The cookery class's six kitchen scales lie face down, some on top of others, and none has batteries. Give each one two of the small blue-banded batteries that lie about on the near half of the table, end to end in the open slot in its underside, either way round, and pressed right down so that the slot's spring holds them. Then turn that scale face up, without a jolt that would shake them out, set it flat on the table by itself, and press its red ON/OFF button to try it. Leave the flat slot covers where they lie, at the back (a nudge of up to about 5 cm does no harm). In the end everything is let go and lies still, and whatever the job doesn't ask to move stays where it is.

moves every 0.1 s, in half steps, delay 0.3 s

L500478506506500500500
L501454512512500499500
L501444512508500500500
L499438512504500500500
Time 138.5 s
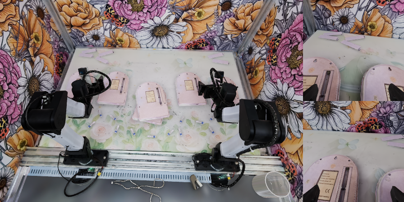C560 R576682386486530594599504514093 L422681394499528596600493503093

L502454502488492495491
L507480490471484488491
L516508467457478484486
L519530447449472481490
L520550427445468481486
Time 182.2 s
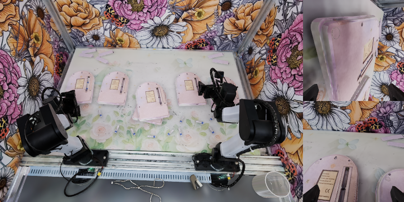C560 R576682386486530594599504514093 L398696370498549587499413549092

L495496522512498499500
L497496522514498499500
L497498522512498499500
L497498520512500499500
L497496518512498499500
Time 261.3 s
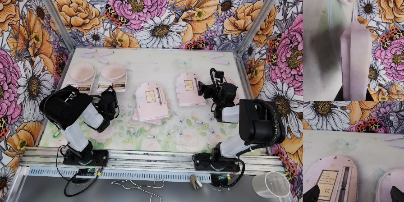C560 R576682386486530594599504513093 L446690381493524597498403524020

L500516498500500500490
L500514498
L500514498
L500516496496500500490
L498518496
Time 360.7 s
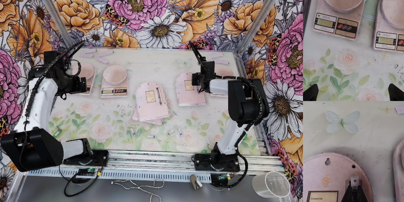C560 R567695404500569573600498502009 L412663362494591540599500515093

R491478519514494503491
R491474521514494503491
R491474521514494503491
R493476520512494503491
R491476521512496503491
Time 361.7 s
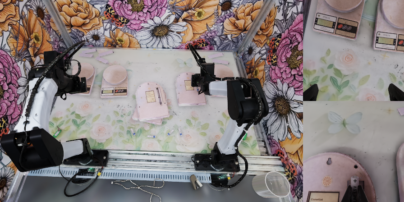C560 R566696405497566575600499504009 L412663362494591540599500515093

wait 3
R502510496
R506522492
R506520492
R505526484
R501526482
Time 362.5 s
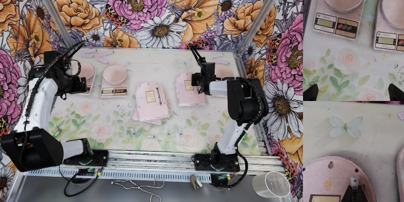C560 R566695406496564577600499505009 L412663362494591540599500515093

R501522484
R499520486
R499516486
R499514482
R501514478
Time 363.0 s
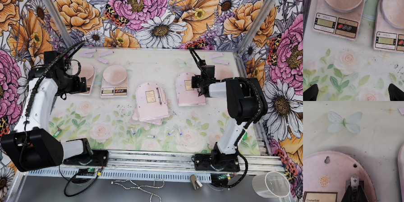C560 R567698404497564577600499505009 L412663362494591540599500515093

R501512476
R501508476
R501504478
R501504478
R503504478
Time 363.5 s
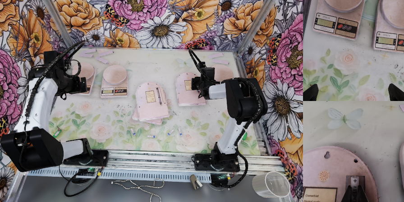C560 R567700403496563577600500505009 L412663362494591540599500515093

R503504478
R503504478494502500491
R501504478494502500491
R501504480494502500491
R501504482
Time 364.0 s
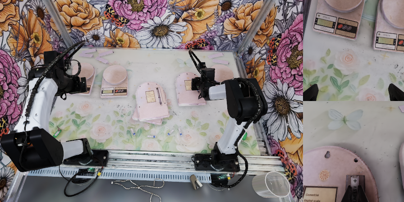C560 R567700402496563578600500505009 L412663362494591540599500515093

R503504490
R502504494
R502504496
R500502496
R502502498
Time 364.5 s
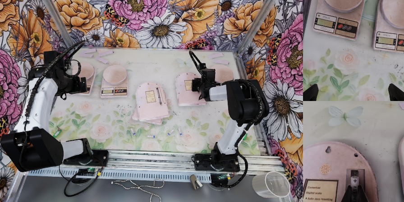C560 R567700400496564577600500505009 L412663362494591540599500515093

R502504498
hold
hold
R502502500500500498514
R502500498500500498507
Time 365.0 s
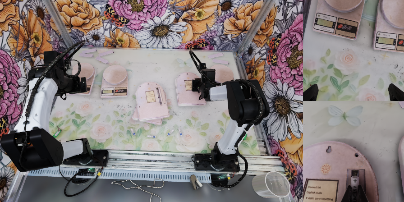C560 R567700400496564577600500505009 L412663362494591540599500515093

R502484502484500499505
R500468504470500498500
R498462508458500498500
R496460508456500498500
R500474500450500499500
R499492490444500499500
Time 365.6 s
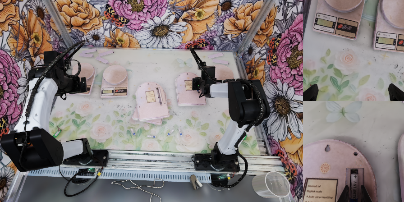C560 R567698401497571570600500504016 L412663362494591540599500515093

R499516486438500499500
R501530482436500500500
R501532480436500500500
R501526480438500499500
R499526480442500501500
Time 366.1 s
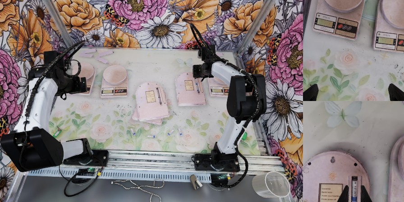C560 R567688405499586550600499504016 L412663362494591540599500515093

R499530478444500501500
R499534476444500501500
R499534476446500501500
R499534474458500502500
R498536470470500504500
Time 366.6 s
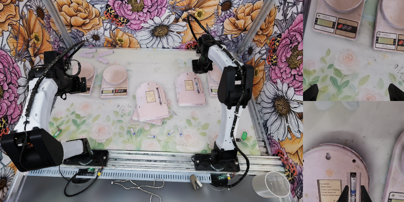C560 R567690407502598521600498503016 L412663362494591540599500515093

R498534472480500505500
R497530488490500505500
R496528494492500504500
R494526498494500504500
R494520502
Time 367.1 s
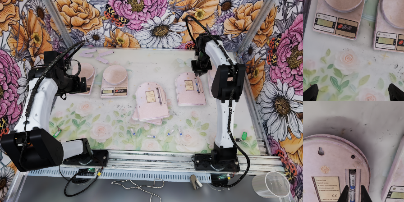C560 R568693404503600503600497503016 L412663362494591540599500515093

R494520502
R494520502
R494520502
R496520502
R496516504
R498508504
R500498506
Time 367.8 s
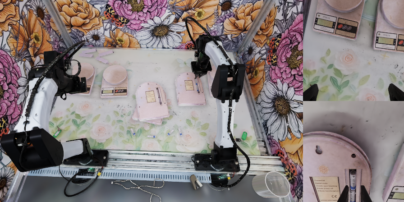C560 R568695403502600500600498503016 L412663362494591540599500515093

R500492506
R500492506
R500492504
R500494504
hold
hold
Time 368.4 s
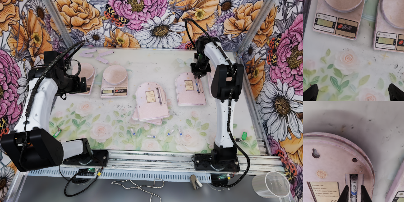C560 R567697403501600499600499503016 L412663362494591540599500515093

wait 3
R498504498500500500490
R498512498500500500490
R498518498
R500526494
R499538486494498500500
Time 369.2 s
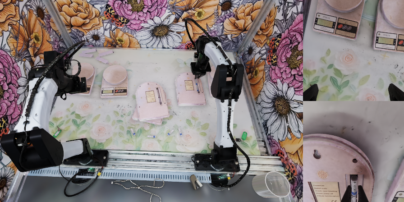C560 R567697404501600500600499503007 L412663362494591540599500515093

R499548478488500499500
R499538482490500499500
R501544474486500499500
R500552468482500499500
R500558464480498499500
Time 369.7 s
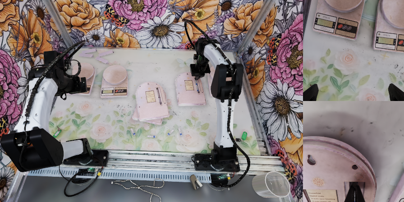C560 R567700404501600500600499503003 L412663362494591540599500515093

R502560460478498499500
R502560460478500497500
R502564456476500497500
R501570452474500497500
R501574448472500498500
R503578444468498498500
R503580442468500498500
R503580442468500498500
R503580444468500498500
R503580444468500498500
R503580444468500498500
R503580446470500498500
R503580446470500498500
R503580446470500498500
R503580444468498498500
R502558456476500497500
R500534470484500499500
R499512484494500498500
R498490498502500500500
R498470496
R498448494
R498430494
R500426492
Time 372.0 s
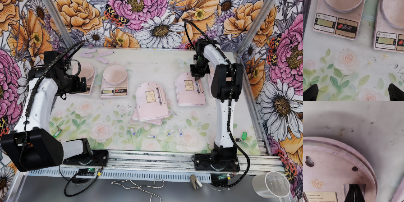C560 R567701404500600500600500503003 L412663362494591540599500515093

R499444482502488492509
R501464476505474486509
R500476462509464479512
R496462464521458475508
R490446469531454474512
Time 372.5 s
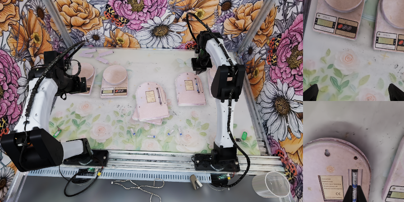C560 R567691405500600504600499504009 L412663362494591540599500515093

R490440470535452474508
R492446470537452474512
R494458468534454472508
R494464466532454472512
R492466466534454472508
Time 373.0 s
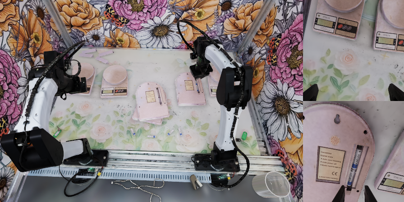C560 R566687394510599511595487528028 L412663362494591540599500515093

R492466464534454472512
R492468464534454472508
R492470466535456474512
R492474464535456474509
R492478462535456474512
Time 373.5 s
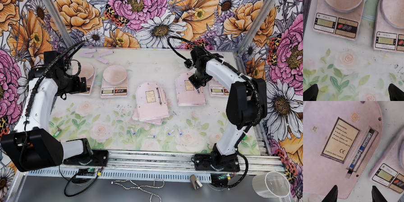C560 R564684382517594529581470551047 L412663362494591540599500515093

R490480463535456474508
R488486465535456474512
R488490465535458474509
R488500467535458474512
R490506470535458474508
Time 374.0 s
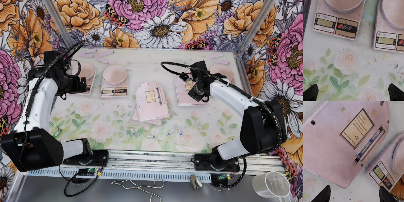C560 R562683371517586548559452565066 L412663362494591540599500515093

R491514478535458474512
R491520484535458476508
R490520497537458476510
R490516507539458478506
R489496519533470484500
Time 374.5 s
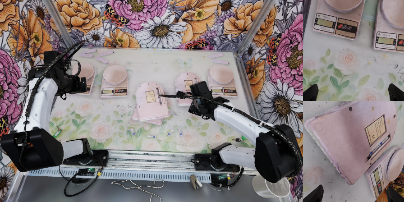C560 R560689359512575565528435571087 L412663362494591540599500515093

R487484523533468486500
R485478525535464488500
R489490523531470490500
R489494523528480494500
R486488529526488499500
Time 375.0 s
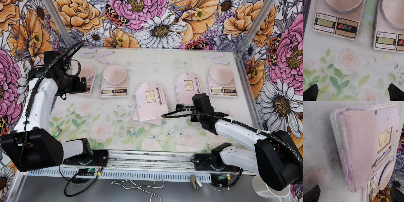C560 R560695358506567574507425566092 L412663362494591540599500515093

R487490527522492503500
R491490525522496503500
R493490524522498503500
R495490520520498503500
R497484514518498503500
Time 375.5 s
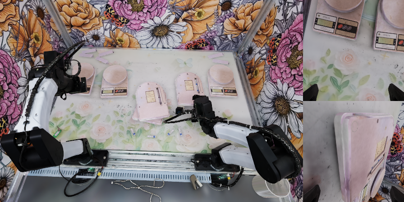C560 R559697361501560580497420560092 L412663362494591540599500515093

R499480510514498505500
R498482506512500503500
R500488502508500504500
R498490500508500502500
R500492500506500502500
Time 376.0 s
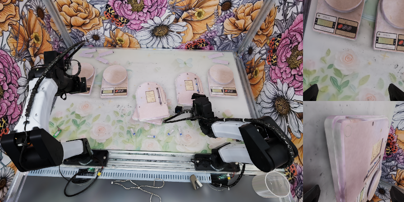C560 R559697364500555583497417555092 L412663362494591540599500515093

R500494500
R500494502
R500496500
hold
hold
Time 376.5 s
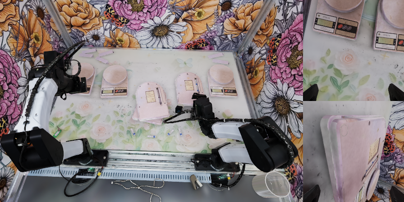C560 R559696364500553585498415553092 L412663362494591540599500515093

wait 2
R500498504
R499496510502500500500
R499496516504500500500
R497496520508500502500
R497498522510500501500
R497496524512500501500
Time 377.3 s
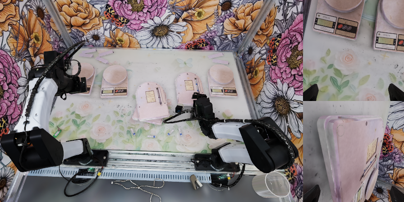C560 R559696365499551586498414551092 L412663362494591540599500515093

R497496524512500501500
R499496524512500501500
R499498522512500501500
R499498522514500501500
R497498520512498501500
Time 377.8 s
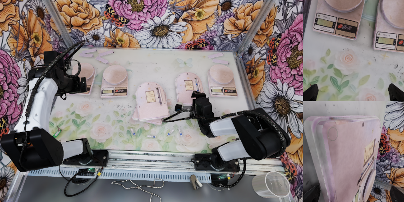C560 R558696368500548588498412548092 L412663362494591540599500515093

R497498520512498501500
R497494520512500501500
R497498516508500502500
R499498512506500502500
R499496510
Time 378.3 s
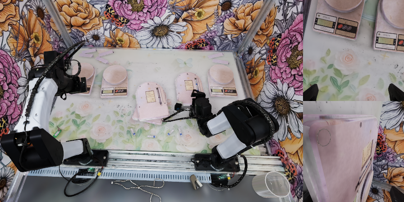C560 R559698371500543590497410543092 L412663362494591540599500515093

R501498510
R500500508
R498498506502500500460
R498498504502500500460
R498492504502500500460
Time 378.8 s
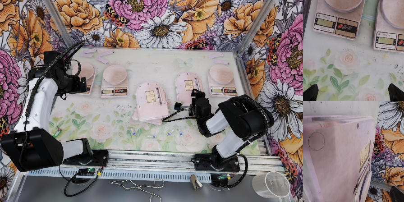C560 R559697372500541591498409541092 L412663362494591540599500515093

R498486502504500502460
R498480502504500502460
R498474500502500502472
R500480496494500498475
R502486494486500495478
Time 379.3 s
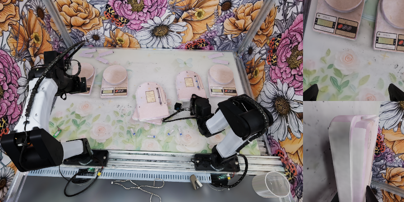C560 R558697373499539592498408539027 L412663362494591540599500515093

R504480496482500493480
R502458506484500495480
R501434514488500497480
R501414520492500498490
R499398520
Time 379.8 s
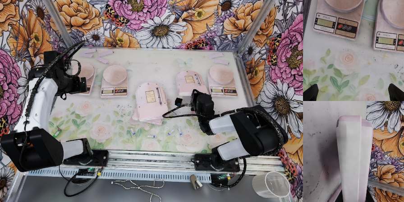C560 R558687374499536593499407536021 L412663362494591540599500515093

R499380520
R484392531510484503490
R470410540514468505490
R451438557516460507490
R430450568518456507490
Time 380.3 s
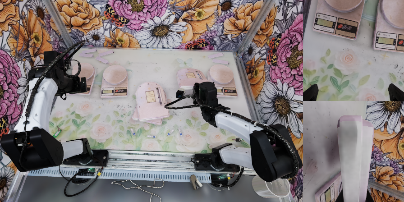C560 R558675377499544590497410544020 L412663362494591540599500515093

R414446581523456509490
R430424568531464510490
R430406576539466514490
R426406580539466514490
R421418591537462514490
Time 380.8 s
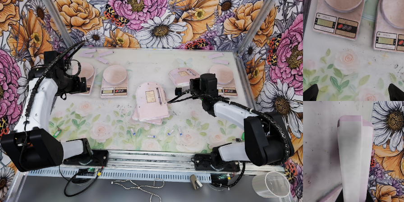C560 R552678384482550584489414549020 L412663362494591540599500515093

R438420572535470512490
R436420570535468514490
R432420574537466514490
R423424588537462514490
R438424570535470514490
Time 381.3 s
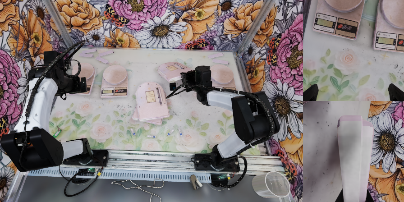C560 R541678395464546581484411544020 L412663362494591540599500515093

R438426566535468514490
R434428568535466514490
R424434580535462514490
R439434562533468512490
R447442549529476510490
